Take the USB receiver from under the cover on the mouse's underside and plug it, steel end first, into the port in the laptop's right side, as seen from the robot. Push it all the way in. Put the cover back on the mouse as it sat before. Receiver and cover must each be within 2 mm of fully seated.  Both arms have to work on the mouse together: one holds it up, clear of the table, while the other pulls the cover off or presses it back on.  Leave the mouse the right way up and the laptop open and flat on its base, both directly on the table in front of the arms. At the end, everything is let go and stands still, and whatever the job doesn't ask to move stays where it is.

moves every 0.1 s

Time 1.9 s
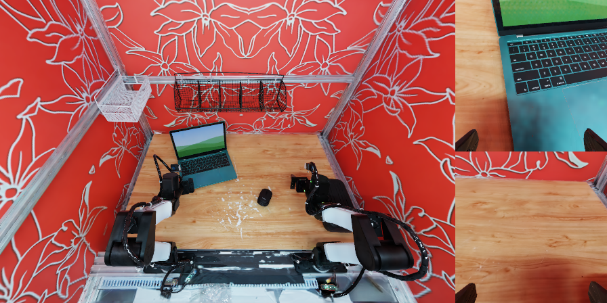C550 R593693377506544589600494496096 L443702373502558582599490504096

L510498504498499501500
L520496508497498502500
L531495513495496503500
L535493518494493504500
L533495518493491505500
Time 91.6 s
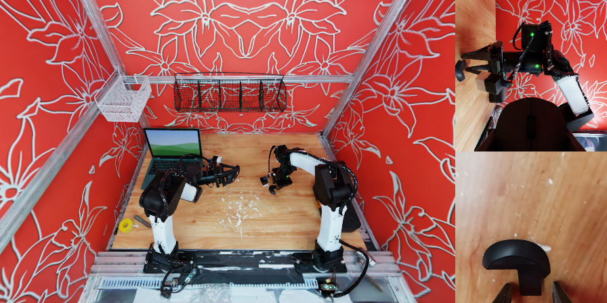C550 R564716372489599495471501596034 L509674366598495519494400507058

hold
R499500500501500501495
R499500500501500501495
R500500500500500501492
R500500499500500501492
R500500498499500500492
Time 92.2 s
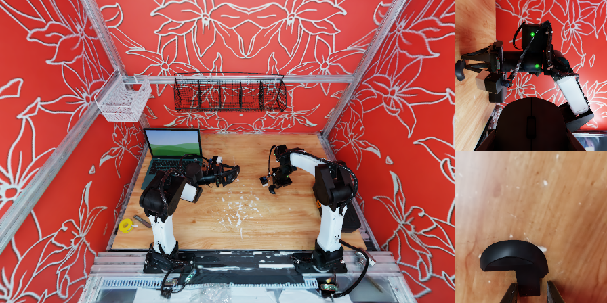C550 R563716373488599497471500596023 L509674366598495519494400507058

R501500498499500500492
R501500498499500500492
R501500498499500499492
R501500498499500499492
R501500498499500499495
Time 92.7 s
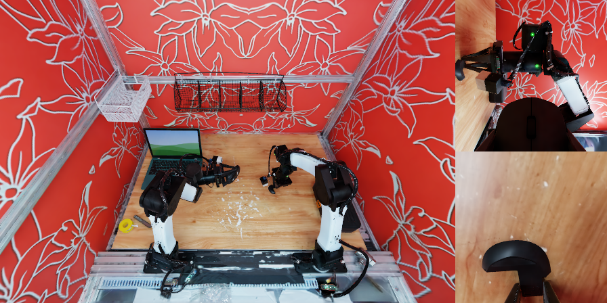C550 R563716373488599497471500596018 L509674366598495519494400507058

R501500498499500499506
R501494498
R501488498
R501477498
R501465499
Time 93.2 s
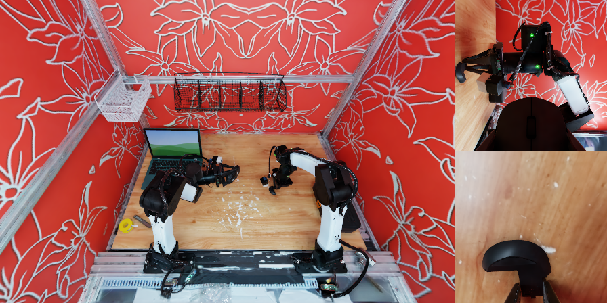C550 R564715371488599493471503596018 L509674366598495519494400507058

R500467504
R499472506504500501500
R500479504504500501500
R500482505504500501500
R499483507505500501500
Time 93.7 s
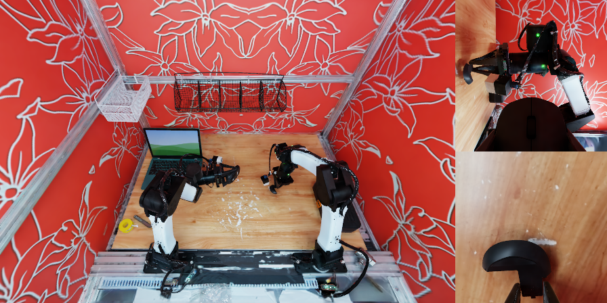C550 R564711370489599491471505596018 L509674366598495519494400507058

R499483508505500501500
R499484508505500501500
R499488507504500501500
R500495503
hold
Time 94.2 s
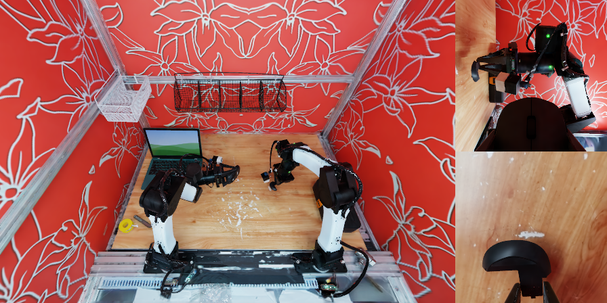C550 R563707372488599496471500596018 L509674366598495519494400507058

R501502500
R501502500
R500502500
R500502500
R500502500
R500502500
R500502500
R500502500
R500502500
R500502500
R500502500
R500502500
R500502500
R500502500
hold
R494498496505498503500
R488494492510497506500
R476485485519494512500
R465471484529492519500
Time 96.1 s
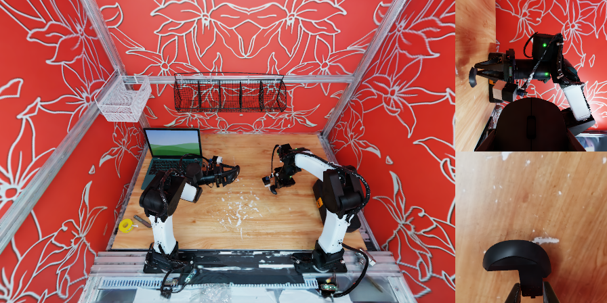C550 R562708367484599502469493595018 L509674366598495519494400507058

R454463487536490523500
R449461491539490526500
R449463494538490527500
R449463495538491527500
R449460494539491528500
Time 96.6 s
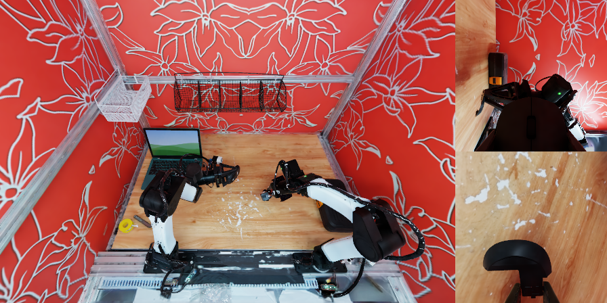C550 R548699356457584534464449578018 L509674366598495519494400507058

R449456494540491529500
R449452493540491530500
R450448493540492531500
R450444492541492531500
R453440491542493532500
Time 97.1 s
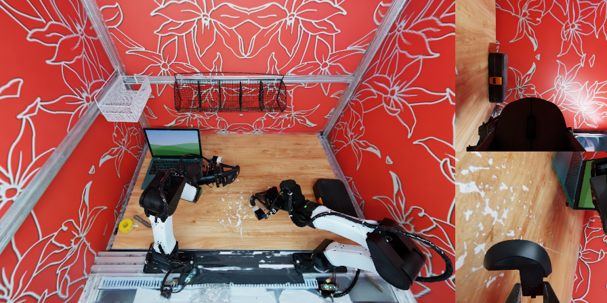C550 R531693347431551551472416546018 L509674366598495519494400507058

R454435496539495531500
R454431501536497530500
R452430514528500525500
R452430522521502521500
R462437530515504517500
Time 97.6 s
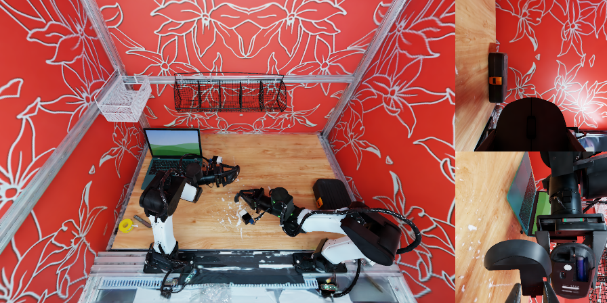C550 R512680348419521554487403519018 L509674366598495519494400507058

R472448530512504514500
R487469522507504510500
R494482516504503507500
R498482510504502507500
R500479508505502507500
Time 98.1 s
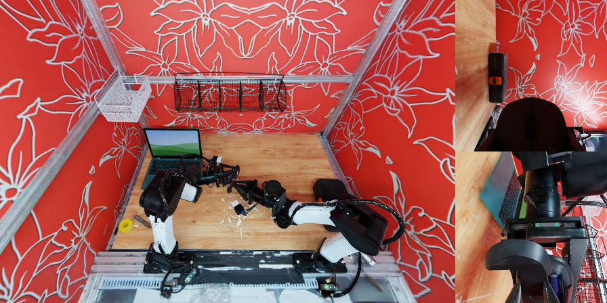C550 R506676354419516556491402516018 L509674366598495519494400507058

R500477506505502508500
R499478504505502507500
R498478504505502507500
R498478504505502507500
R498479503505501507500
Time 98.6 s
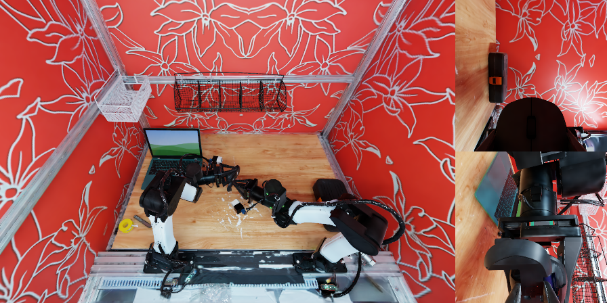C550 R506674355419513557493401514018 L509674366598495519494400507058

R499484502504501506500
R500490501502501504500
R500495501
hold
hold
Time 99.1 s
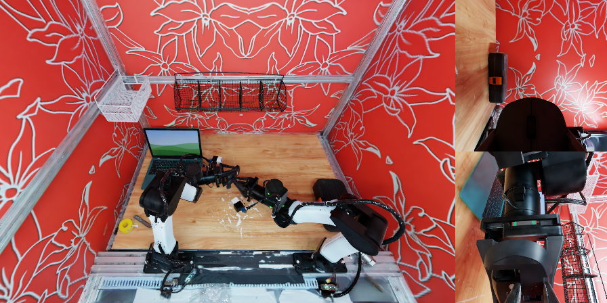C550 R506670355419508558498401511018 L509674366598495519494400507058

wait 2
R501501501501500499500
R502501502
R503501504503499498500
R504501506504499497500
R504501506504499496500
R502502504504498496500
R501503502504497496500
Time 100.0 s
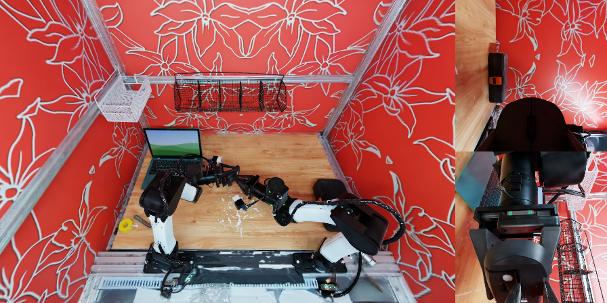C550 R507669358420507560497400508018 L509674366598495519494400507058

R500505501503497496500
R500505500502498497500
R499505499501498497500
R499504499501498498500
R499504499501498498500
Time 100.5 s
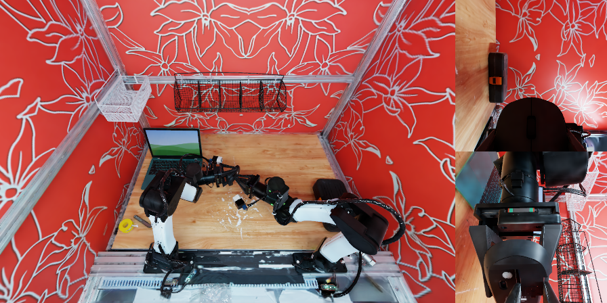C550 R508669358420507560496400506018 L509674366598495519494400507058

R499504499501498498500
R499504499
R499503499
hold
hold
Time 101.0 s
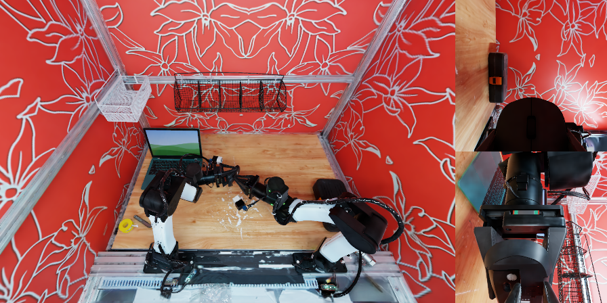C550 R507670358419508558494400505018 L509674366598495519494400507058

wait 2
R501500502
R502500503
R503500505
R503500506
R503499507
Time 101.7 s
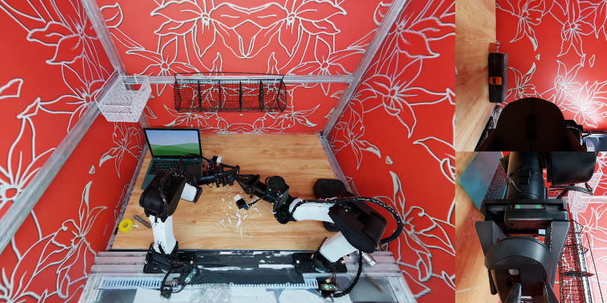C550 R509671359419508559494400506018 L509674366598495519494400507058

R502499506
R500498505
R498498504
R497498503
R496498503
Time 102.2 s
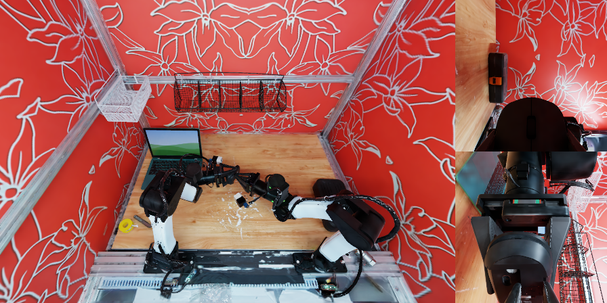C550 R509671361419508558494400506017 L509674366598495519494400507058

R497500503
R497500503
R497500502
R498500502
hold
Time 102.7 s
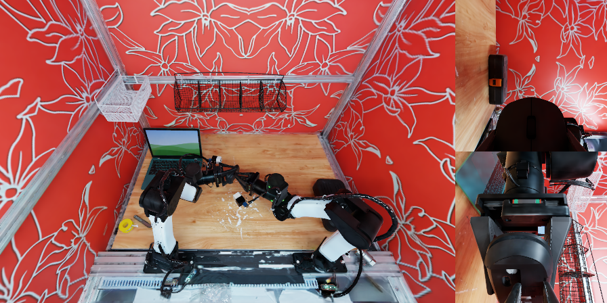C550 R508671362419508558494400505017 L509674367598495520494400507058

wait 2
R498500501501500499500
R498499500503499498500
R498499500502500498500
R498499500
R499500501499500500500
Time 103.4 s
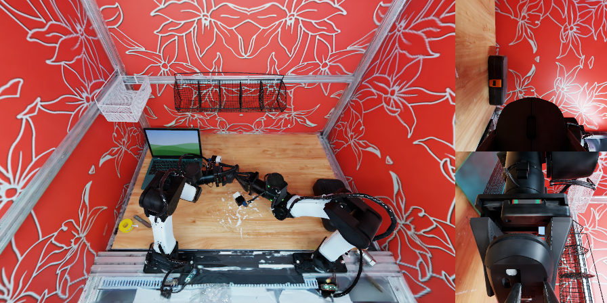C550 R507671362419508558494400505017 L509673367598495521494400506058

R500501501497500501500 L501501499
R500500501498500501500
R499500500500500500500
hold
hold
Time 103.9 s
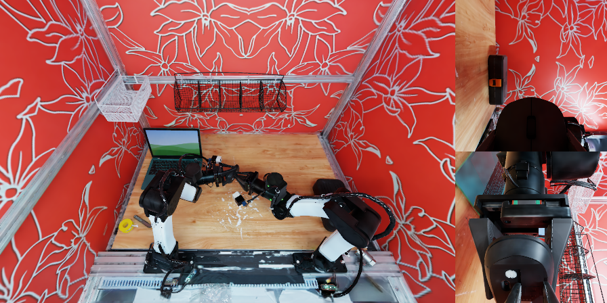C550 R507671362419508557494400505017 L509673367598495520494400506058

hold
hold
R500500499500500500516
R500500499500500500516
R501500500500500500511
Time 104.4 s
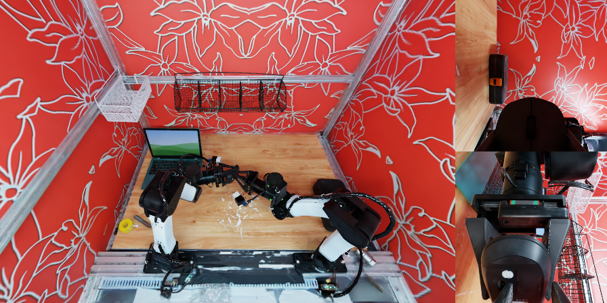C550 R507671363419508557494400505032 L509674367598496520494401508058

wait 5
R502501498
R503500497
R506500495
R508500494
R508500494
R508500493
R507501492 L498500503
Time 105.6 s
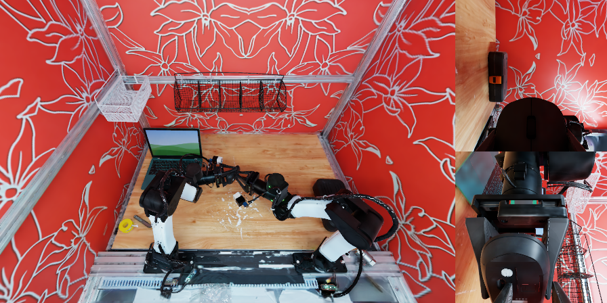C550 R508670361418507557495400505033 L510674366598495518494400507058

R507502493 L498500503
R505502494 L498501503
R504502496 L498501503
R503502496 L498501502
R504502496 L499501502
R503502496
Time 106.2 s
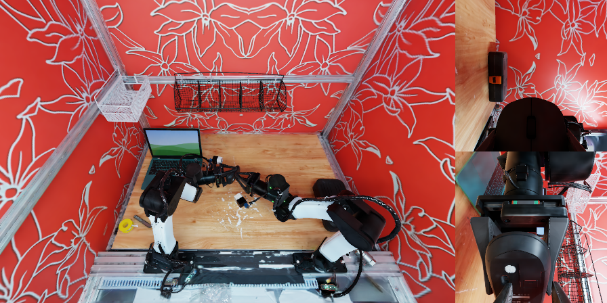C550 R509671360419508557494400505033 L510673366598495518494400507058

R503501497
R501500498
hold
hold
R498501497499500499475
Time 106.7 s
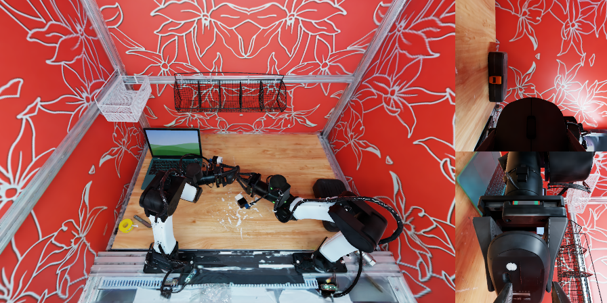C550 R509671360418508557494400505027 L510674366598495518494400507058

R496500493499500500475
R494500492500501500486
R492500491
R492501496
R493500501
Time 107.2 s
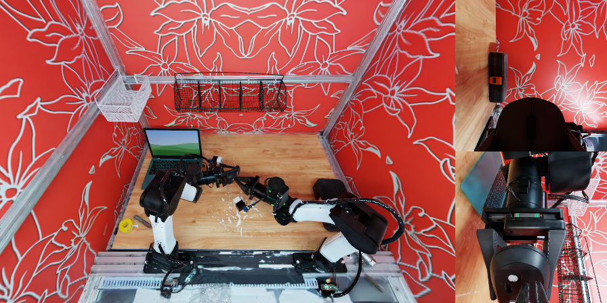C550 R507671357418508557494400505004 L510674366598495519494400507058

R494500504
R492500506
R490500507
R488500508
R487498509
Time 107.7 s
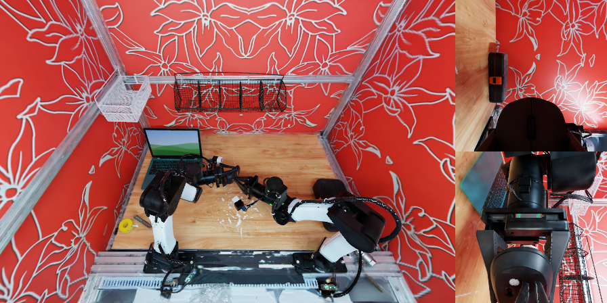C550 R506671358419509558493400506004 L510674366598495519494400507058

R487498508
R489498507
R491499505
R492498504 L501500498
R492498503 L501500497
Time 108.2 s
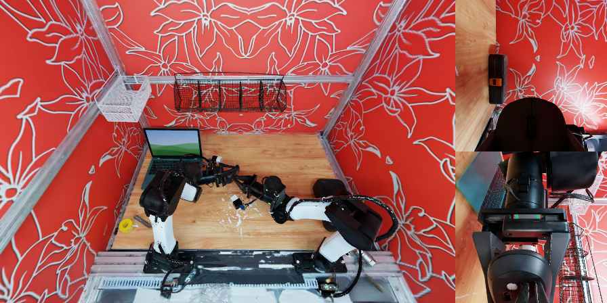C550 R505671359419508558494400505004 L509674367598495520494400507058

R492498503 L501500498
R493499502 L501500498
R495499501 L502500497
R497499500 L503500496
R497499499 L503500495
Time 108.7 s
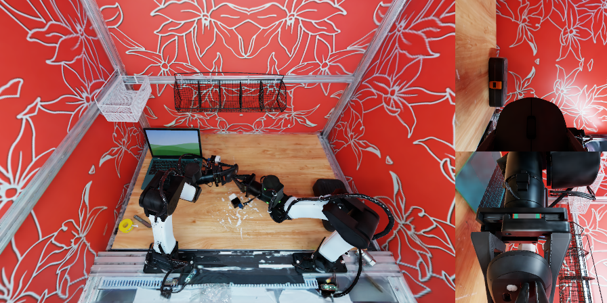C550 R504671360420508559494400505004 L508674368597495522494400507058

R498499499 L503500495
R498499499 L503500495
R506498494500499500520 L503500495
R513498489500499500520 L503500495
R528498481498499501512 L504500494
R541500474496499500500 L503500495
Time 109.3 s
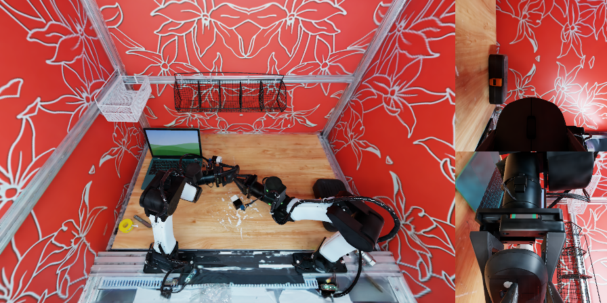C550 R507670357419508559494400505023 L509674367598495519494400507058

R544505487487499501500 L502502498504501504490
R541510506479499503500 L502505500508501507490
R536523524468499503500 L506510497515503514490
R530532529460497503500 L510510494522505519490
R525529531457496505500 L513512492527507523490
